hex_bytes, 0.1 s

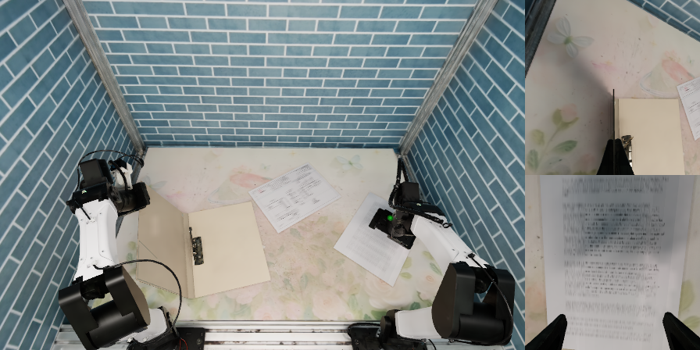R 413 809 427, 14 94 31, 82 6 -57, 84. L -337 692 472, 15 78 61, 91 -35 21, 3. Camera 896, 1 78 63, 100 -1 0

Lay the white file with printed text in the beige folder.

82183181A7E7804811174800800800800800800FFF
